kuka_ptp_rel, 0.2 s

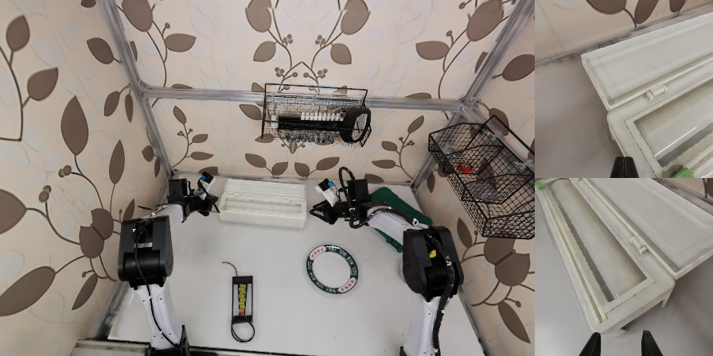R joints 12 119 85 -12 -41 -20, 484 -83 109, 35 76 -55, 81 -54 -23, 27. L joints 10 114 73 -2 36 23, 513 298 106, 69 -48 -54, -54 -84 7, 0. Camera -107 63 872, 70 4 -72, 6 -100 1

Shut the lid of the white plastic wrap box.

R: PTP_REL {A1 -1.56, A2 -6.60, A3 -9.97, A4 3.66, A5 -0.54, A6 8.31}
R: GRIP(28.0)
L: PTP_REL {A1 2.65, A2 12.58, A3 14.47, A4 -5.73, A5 11.00, A6 7.87}
